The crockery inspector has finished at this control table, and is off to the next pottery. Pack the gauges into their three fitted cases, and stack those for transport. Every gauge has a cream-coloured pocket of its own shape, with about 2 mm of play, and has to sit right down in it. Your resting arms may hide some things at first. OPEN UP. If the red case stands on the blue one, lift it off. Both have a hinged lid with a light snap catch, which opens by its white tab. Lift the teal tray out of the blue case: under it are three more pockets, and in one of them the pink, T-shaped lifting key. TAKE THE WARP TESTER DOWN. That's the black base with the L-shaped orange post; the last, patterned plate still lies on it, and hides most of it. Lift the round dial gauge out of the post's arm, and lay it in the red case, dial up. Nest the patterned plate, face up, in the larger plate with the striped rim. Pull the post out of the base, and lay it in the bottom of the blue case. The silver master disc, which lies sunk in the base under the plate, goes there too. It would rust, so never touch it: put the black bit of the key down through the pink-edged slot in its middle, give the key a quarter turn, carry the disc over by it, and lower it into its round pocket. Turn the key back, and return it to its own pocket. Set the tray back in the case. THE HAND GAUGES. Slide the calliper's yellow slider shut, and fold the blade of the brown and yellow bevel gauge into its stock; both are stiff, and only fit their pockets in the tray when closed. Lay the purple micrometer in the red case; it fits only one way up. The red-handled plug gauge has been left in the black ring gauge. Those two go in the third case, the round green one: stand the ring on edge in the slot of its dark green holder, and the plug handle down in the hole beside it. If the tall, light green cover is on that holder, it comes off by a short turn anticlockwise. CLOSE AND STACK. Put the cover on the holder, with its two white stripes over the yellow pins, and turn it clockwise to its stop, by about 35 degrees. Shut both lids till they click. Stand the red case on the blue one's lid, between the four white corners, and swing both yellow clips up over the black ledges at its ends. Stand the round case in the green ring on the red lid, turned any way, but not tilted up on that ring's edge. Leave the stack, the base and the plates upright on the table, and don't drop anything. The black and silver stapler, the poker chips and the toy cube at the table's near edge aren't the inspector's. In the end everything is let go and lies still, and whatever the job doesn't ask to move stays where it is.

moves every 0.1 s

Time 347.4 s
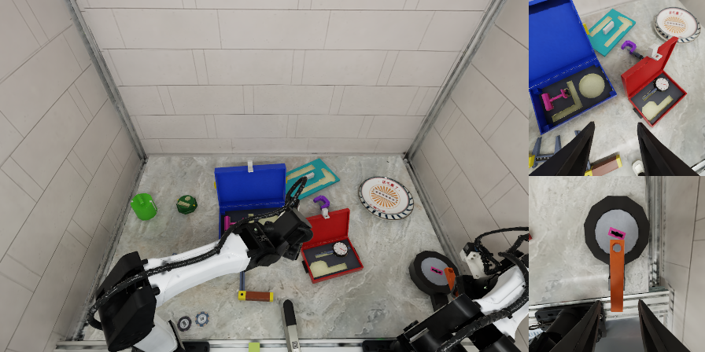C549 R632693311504597522599499489048 L518682349526576559592499460057

R499517501
R499516501
R498516500499502501500
R497516499
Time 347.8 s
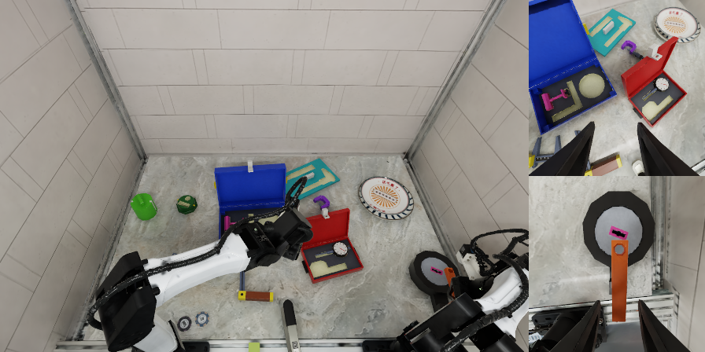C549 R632696312503598522599499489048 L518682349526576559592499460057

R498513499
R498510499
R499507500
R499507500
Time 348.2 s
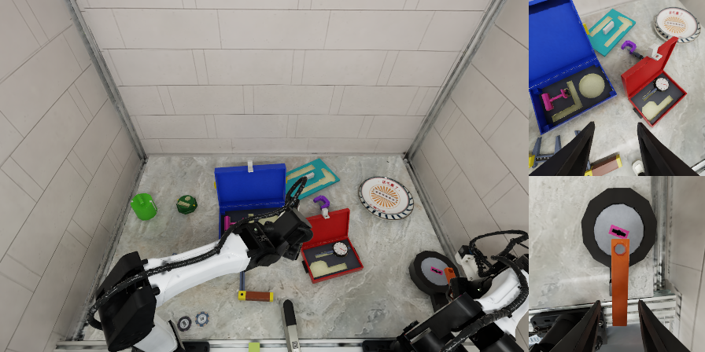C549 R632698312503598522599499489048 L518682349526576559592499460057

R499507499
R498507499
R499506499
R500503499
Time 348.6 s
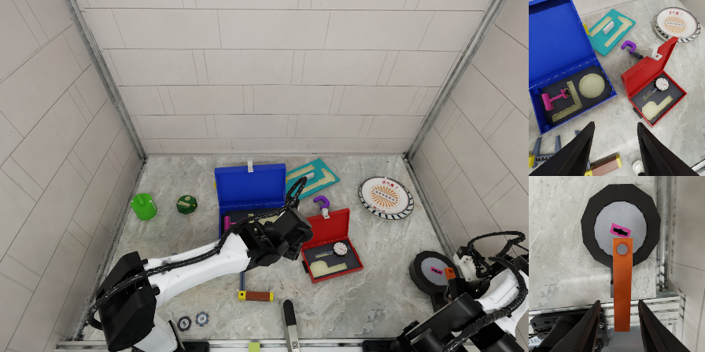C549 R631699312502598522599500488048 L518682349526576559592499460057

hold
hold
hold
R500500499499500500464
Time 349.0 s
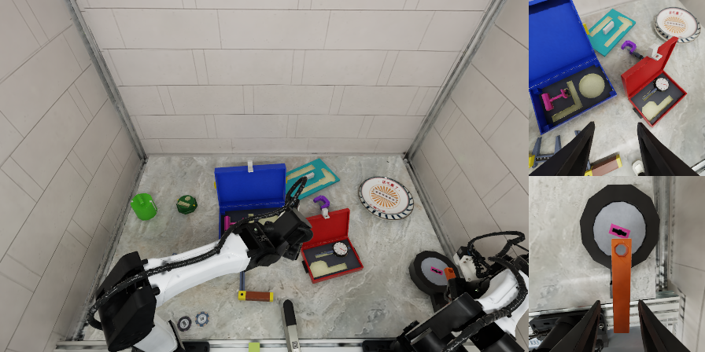C549 R631699312503598522599500488048 L518682349526576559592499460057

R500500499499500500464
R500500499499500500480
R499500499499499500494
R499500499499500500494
R499500499499500500494
